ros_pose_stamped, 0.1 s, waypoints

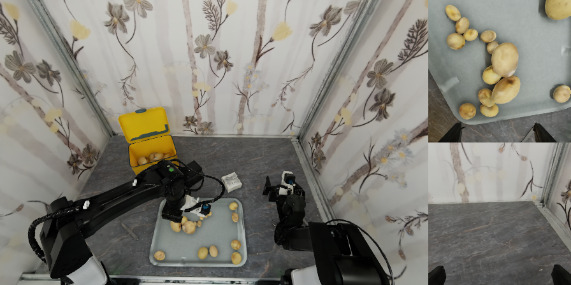R 366 -327 131, 98 -10 -15, -10 -100 1, 95. L 224 77 135, -2 3 -100, -98 21 3, 65. Camera -44 -50 803, 68 0 -73, 1 -100 1
right_pose: {position: {x: 0.3663, y: -0.3268, z: 0.1309}, orientation: {x: 0.758, y: -0.033, z: 0.651, w: 0.036}}
right_gripper: {position: 0.0946}
left_pose: {position: {x: 0.2235, y: 0.0766, z: 0.1347}, orientation: {x: 0.629, y: -0.777, z: -0.016, w: 0.000}}
left_gripper: {position: 0.0650}

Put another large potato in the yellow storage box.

right_pose: {position: {x: 0.3663, y: -0.3269, z: 0.1311}, orientation: {x: 0.757, y: -0.033, z: 0.651, w: 0.036}}
right_gripper: {position: 0.0948}
left_pose: {position: {x: 0.2108, y: 0.0523, z: 0.0892}, orientation: {x: 0.635, y: -0.772, z: -0.007, w: -0.001}}
left_gripper: {position: 0.0660}
